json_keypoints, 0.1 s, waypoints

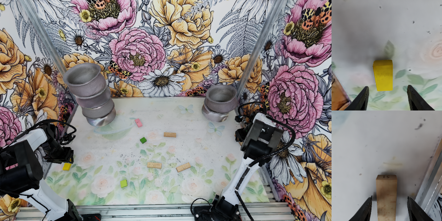R 372 -547 19, 17 4 -98, 20 -98 0, 52. L 276 422 45, -4 -2 -100, -9 -100 3, 57. Camera -121 -67 862, 66 -4 -75, -6 -100 0
{"right": {"points": [351.9, -551.0, 136.9, 365.2, -511.4, 18.7, 379.5, -582.2, 18.7]}, "left": {"points": [281.1, 424.8, 164.4, 272.4, 383.6, 45.5, 279.1, 460.7, 43.5]}}

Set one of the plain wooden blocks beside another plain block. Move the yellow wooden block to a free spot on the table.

{"right": {"points": [351.9, -551.3, 136.1, 364.3, -511.9, 17.9, 378.5, -581.6, 17.6]}, "left": {"points": [276.0, 424.4, 138.4, 272.1, 386.3, 18.5, 277.4, 462.3, 18.4]}}
